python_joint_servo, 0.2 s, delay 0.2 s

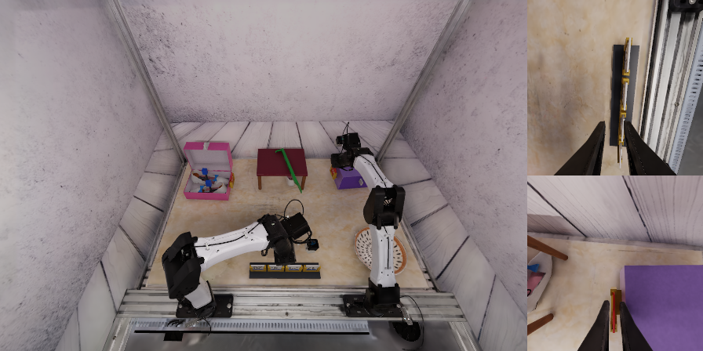R joints 3 137 128 -44 -2 -2, 610 -281 130, 61 4 -79, 8 -100 0, 13. L joints -63 91 72 -57 5 23, 141 -1 124, 4 -25 -97, -100 -6 -2, 23. Camera -139 71 902, 65 2 -76, 0 -100 -2
right.servo_j([0.048, 2.386, 2.234, -0.768, -0.032, -0.043])
right.gripper.move(0.013)
left.servo_j([-1.102, 1.596, 1.263, -0.999, 0.096, 0.404])
left.gripper.move(0.023)

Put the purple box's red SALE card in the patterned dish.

right.servo_j([0.053, 2.377, 2.208, -0.783, -0.035, -0.046])
left.servo_j([-1.169, 1.668, 1.276, -0.938, 0.107, 0.400])
left.gripper.move(0.022)
